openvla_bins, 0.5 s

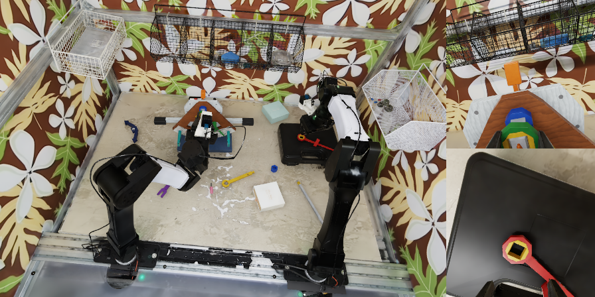R 334 -69 978, -9 39 92, 95 -25 20, 45. L -71 -112 867, 3 -91 42, 97 13 21, 31. Camera 876, 3 -57 -82

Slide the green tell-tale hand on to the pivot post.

128 128 128 128 128 128 124 128 126 129 128 129 129 0
